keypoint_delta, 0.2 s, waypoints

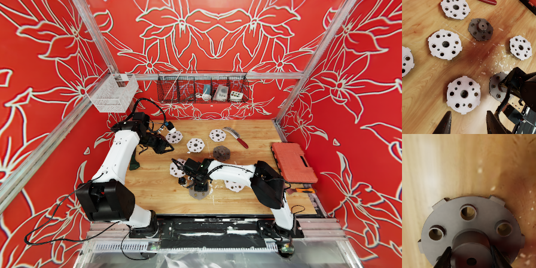R -18 762 254, -16 99 -1, -2 0 100, 42. L -164 558 385, 55 80 24, 61 -19 -77, 36. Camera 791, -1 76 64, 100 1 0

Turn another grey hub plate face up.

R500489501499499543501499458 L500500500501500500501500500
